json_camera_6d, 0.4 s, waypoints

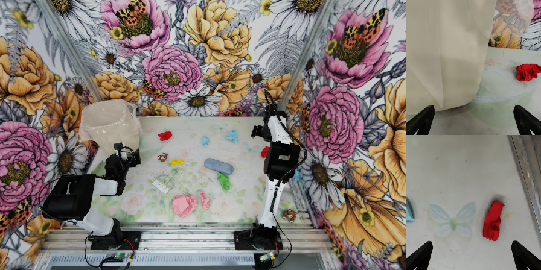R 338 28 987, 8 45 89, 92 32 -24, 93. L -395 90 935, -8 -57 82, 100 -10 2, 94. Camera 878, 0 -64 -77
{"right": {"position": [0.338, 0.028, 0.987], "rotation": [0.394, -0.833, 0.389, 0.916, 0.321, -0.241], "gripper": 0.093}, "left": {"position": [-0.395, 0.090, 0.935], "rotation": [-0.064, -0.816, -0.575, 0.995, -0.096, 0.025], "gripper": 0.094}}

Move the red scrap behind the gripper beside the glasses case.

{"right": {"position": [0.369, 0.058, 0.985], "rotation": [0.500, -0.763, 0.409, 0.861, 0.390, -0.326], "gripper": 0.094}, "left": {"position": [-0.396, 0.089, 0.935], "rotation": [-0.064, -0.815, -0.575, 0.995, -0.096, 0.025], "gripper": 0.094}}
